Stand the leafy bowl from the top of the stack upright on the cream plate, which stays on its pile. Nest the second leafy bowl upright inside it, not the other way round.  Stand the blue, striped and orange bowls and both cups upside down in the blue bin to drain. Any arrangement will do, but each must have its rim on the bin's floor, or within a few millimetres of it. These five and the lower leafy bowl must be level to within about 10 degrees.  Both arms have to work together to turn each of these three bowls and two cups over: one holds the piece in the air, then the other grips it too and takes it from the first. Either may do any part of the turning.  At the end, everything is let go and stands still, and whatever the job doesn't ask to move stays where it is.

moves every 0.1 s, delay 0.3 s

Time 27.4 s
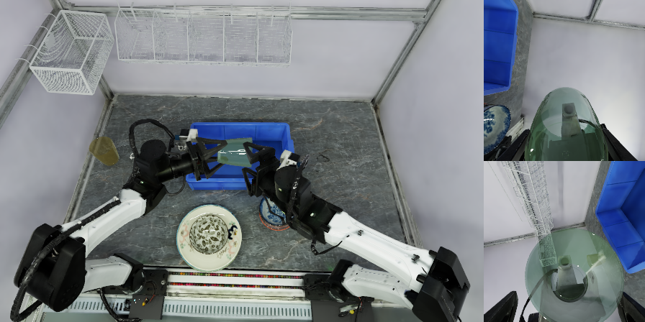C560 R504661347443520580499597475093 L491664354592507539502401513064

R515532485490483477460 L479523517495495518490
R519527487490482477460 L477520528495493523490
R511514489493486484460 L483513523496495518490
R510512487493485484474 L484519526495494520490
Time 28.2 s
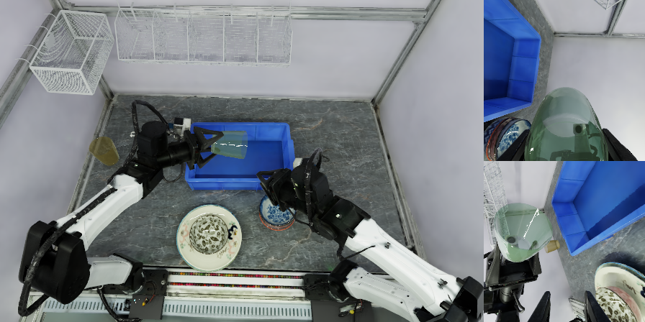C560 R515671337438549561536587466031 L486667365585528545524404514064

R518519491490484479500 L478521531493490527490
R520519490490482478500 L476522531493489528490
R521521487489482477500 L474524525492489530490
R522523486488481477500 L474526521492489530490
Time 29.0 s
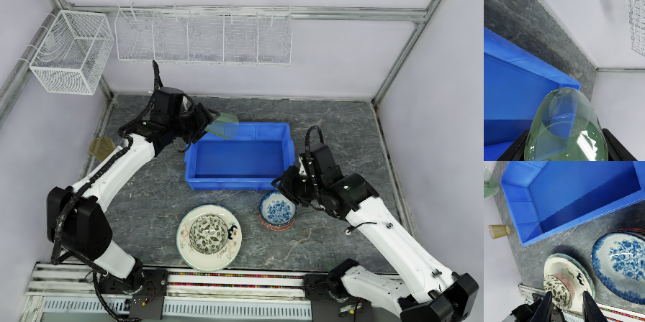C560 R525678335448576539570564468029 L479672386557559557558422523064

R527521488488484476500 L473523502491488531490
R528520488488485476500 L473522500492488531490
R523516490490489481500 L475519496492490524490
R521513490490490483500 L475517493493491522490
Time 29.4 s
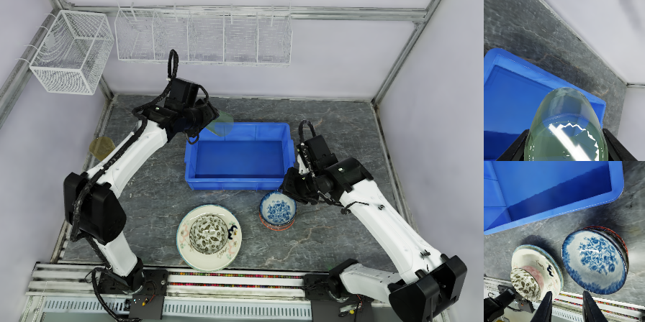C560 R531683333460589524586545476029 L476676392534573559574440531064

R519512491491492485500 L476515492493492520490
R518511492491493485500 L479513492494492520490
R517511493492494486500 L482513492494493518490
R515510493492495487500 L485513492494494517490
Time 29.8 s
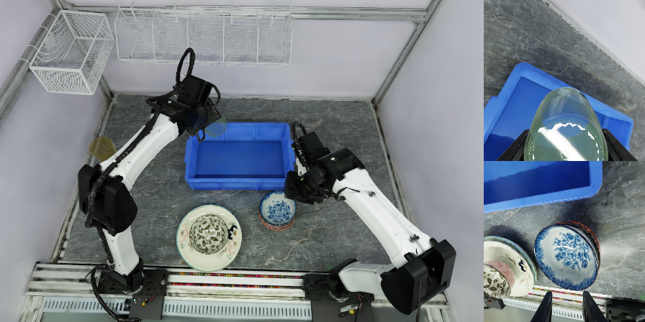C560 R537688331476596512596526487029 L473679395511580560583460539064

R514510494492495488500 L487513493494494515490
R512510494491495488500 L489512494495495515490
R511510494491496489500 L490512493495495514490
R509507494492498492500 L489510492495495511490
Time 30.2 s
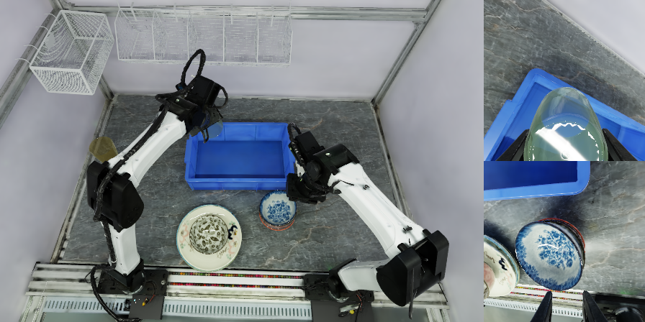C560 R540690330484599507598516492029 L471680395499581559586470542064

R508505494494499494500 L487509491495496509490
R506503493494500495500 L486507491495496507490
R505502493495500495500 L486507491496496506490
R505502493495501496500 L487506492496496505490
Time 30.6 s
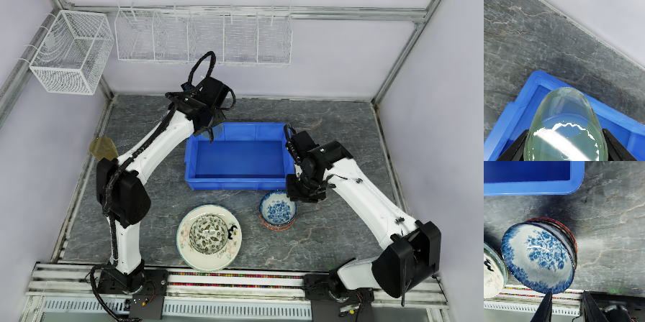C560 R541693331491600503600509496029 L472682396492580559587477543064

R505502494495501496500 L488507492496496505490
R504503494495501497500 L489506493496497504490
R503502496496501497500 L492505495497497503490
R502501497 L495504497498498502490
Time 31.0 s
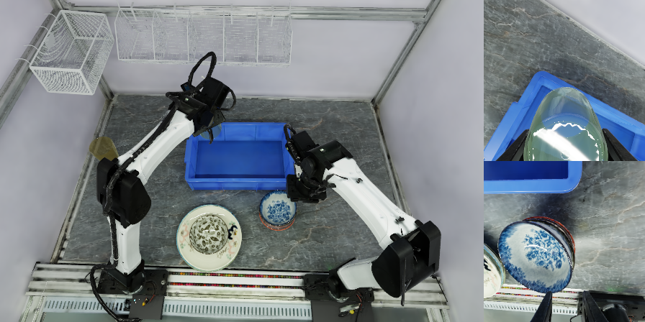C560 R542693330492600502600508497029 L471682395489581558587480544064

L497503499
L499502500
hold
hold
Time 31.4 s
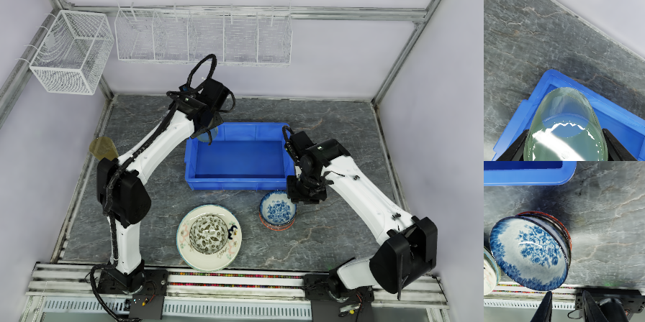C560 R543693329495600498600505497029 L469683394485582556587484546064

hold
R498507504502500500500 L501515502496501501490
R497514507503500500500 L502530503492501502490
R496519509504500499500 L504538503489501503490
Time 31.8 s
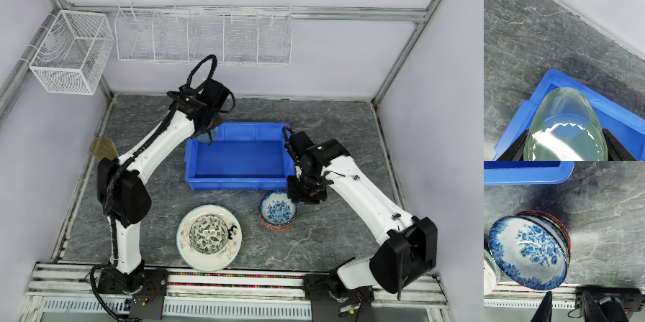C560 R543693329495600497600505496029 L469683393484582555587485547064

R497524505 L505543504488501502490
R497526503 L506541504489501501490
R498522501500500499500 L505532503491501500490
R499521501 L505530505493501499490
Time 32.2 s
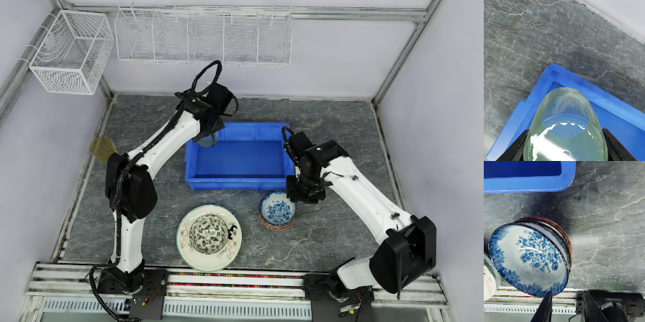C560 R543695330495600500600505496029 L469690394482584551587490548064

R499520500 L505530507494501498490
R501520497499499499500 L504528504496501498490
R502518496498499498500 L504526502497501497490
R501514497 L503520499497501497490
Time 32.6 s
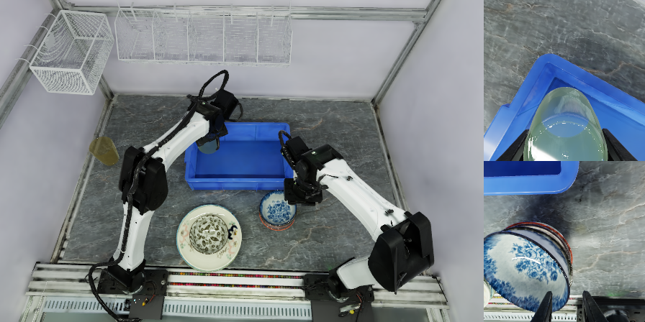C560 R542700331497600500600503496029 L470704396477588542588499548064

R501511497 L502520496497501497490
R501509497 L501517495496501498490
R501509497 L501515495496501498490
R501509496499499499470 L501510496497501498490
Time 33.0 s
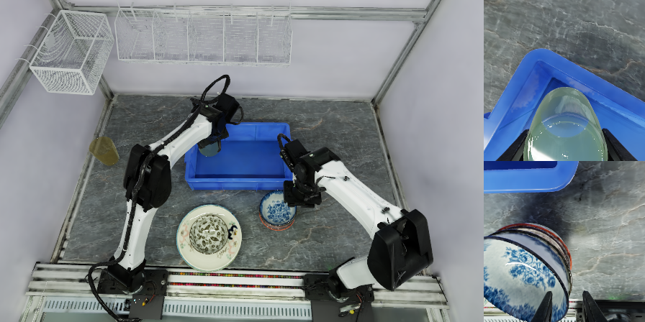C560 R543703330498600499600502496029 L471710397477588541587500549064

R501508496499499499471 L501509496497501498490
R501506497499500500489 L501509496497501498490
R500505499 L501509496497501498490
R500505499 L501508496497501498490
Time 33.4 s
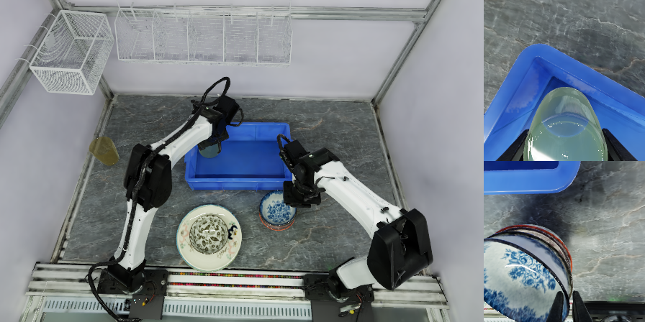C560 R543704330498600499600502496007 L471712397477588541587501549064

R500505499 L501505497
R500505499 L501505497
R500505498 L501505497
R500501497499500500497 L501505497
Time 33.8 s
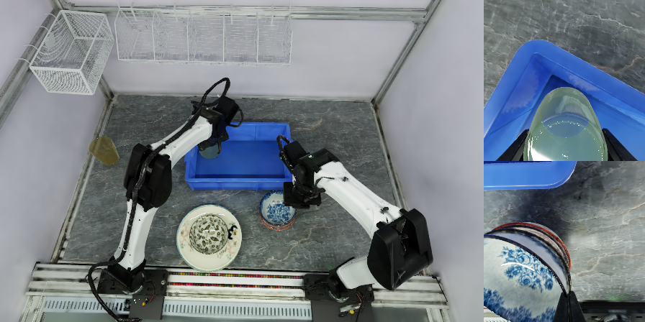C560 R543704330498600498600502496003 L471713397477589540587501548064

R501498495498500499497 L501505497
R501490492497500498497 L501505497498501499514
R500483491496501498497 L501504497498501499512
R495469494497499498497 L500500496497501499510
R491458497499498500497 L499492496
R492463498 L498491496
R489466505506494503497 L500483498500501499500
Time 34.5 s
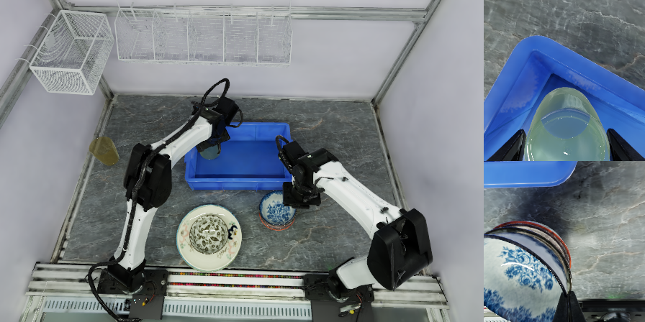C560 R543704330499600498600501496003 L471714397478589539588500548075

R487469509510489504497 L503475499501502498500
R484470511515484505497 L507467499503503493500
R483471513518480507497 L510459499505504489500
R485472513520479508497 L510457493506506485500
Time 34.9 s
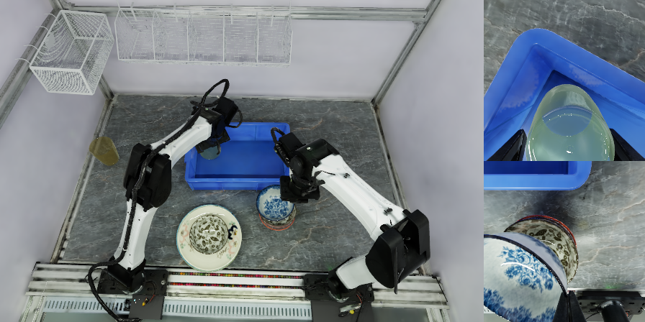C560 R539694330500600500600500500003 L471714395479591537588501548075

R484471514522478509497 L509455488507507482500
R483473514523478508497 L509459485506508481500
R483476513522477508497 L511463486506508480500
R482476514522477508497 L513467487505508480500
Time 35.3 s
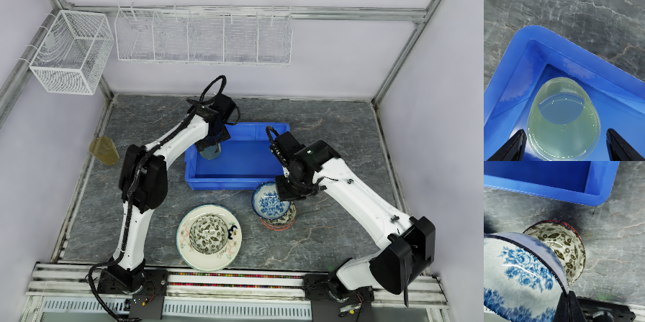C560 R536689332496599512598502518003 L473710393488592537589493546075

R481475515523477509497 L513469485505509480500
R479472516524476510497 L513467485506509479500
R478471516524476510497 L513465485506509479500
R477469517525476511497 L514463486507509479500
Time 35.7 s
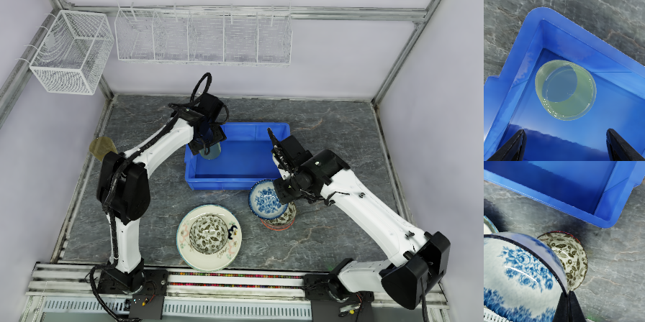C560 R533685333488596525592501539003 L473704387506593537588478541075

R475468516525476511497 L515463487507509479500
R474466515525475512497 L514465485507509479500
R473464515525475513497 L514465485507509479500
R472463514526475514497 L513465485507509478500
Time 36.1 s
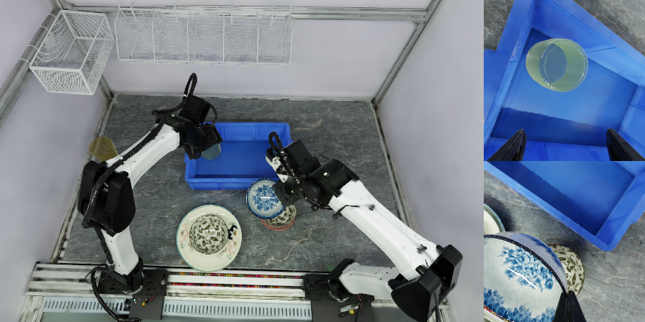C560 R530683335479590537581495558003 L474699381525590536585462537075

R472462514526475514497 L514463485508509478500
R472460514526475515497 L514463484508510478500
R473457515527475515497 L515463484508510478500
R474456515527475516497 L514462484508510478500
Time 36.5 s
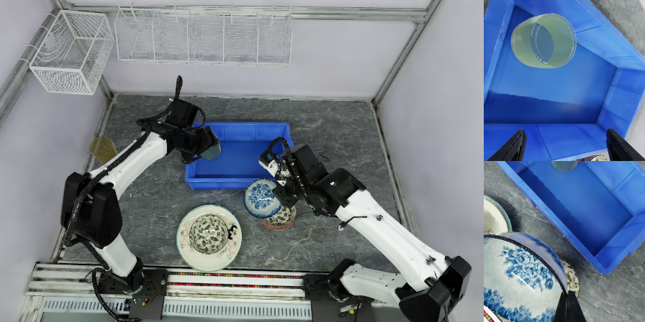C560 R527680336468584544568489572003 L475695376540585534580449533075

R474454514528474516497 L514463484508510478500
R474453513529474516497 L513462483508509478500
R474452512529473516497 L513462483508509478500
R475450510530473516497 L513461483508509477500
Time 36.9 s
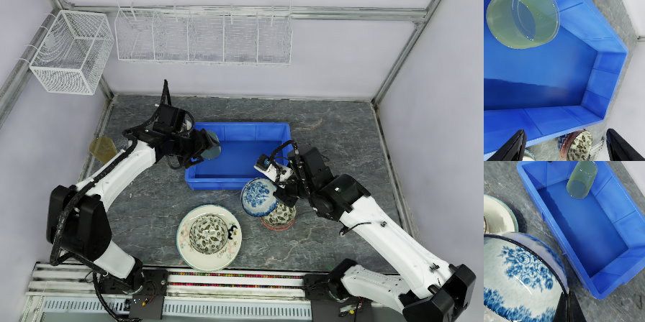C560 R522678338453575547549479584003 L477690369559575531569434528075

R475449509530473516497 L513460483508509477500
R476449508530473516497 L512460482508509477500
R477450507530473516497 L512460481508509477500
R477451507530472515497 L512459481508509477500
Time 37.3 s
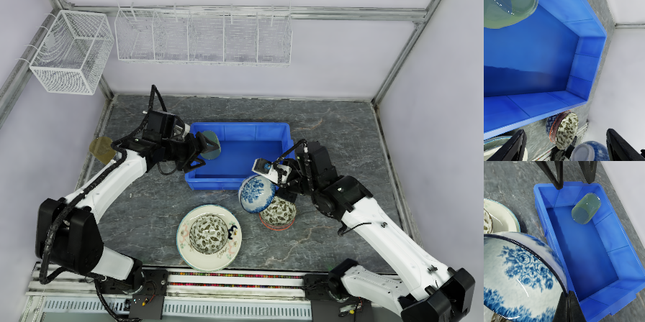C560 R519675340440566546534469589003 L478686364571564529559423524075

R477455506529472514497 L511459481508509477500
R478456505529472514497 L511458481508510477500
R480454504529472514497 L509458481509510477500
R481452503530472515497 L509457480509510477500
